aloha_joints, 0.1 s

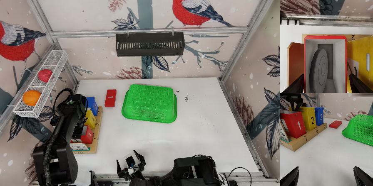R joints 93 120 49 55 62 14, 130 135 88, 86 49 -16, 49 -87 0, 90. L joints 9 85 66 -66 -24 -82, 255 413 136, 1 42 -91, 100 2 2, 73. Camera -109 48 894, 63 2 -78, 0 -100 -3
[0.149, 1.476, 1.158, -1.156, -0.414, -1.428, 0.81, 1.619, 2.102, 0.855, 0.968, 1.074, 0.241, 0.99]

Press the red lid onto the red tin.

[0.146, 1.477, 1.150, -1.155, -0.413, -1.424, 0.82, 1.619, 2.102, 0.855, 0.968, 1.074, 0.241, 1.00]
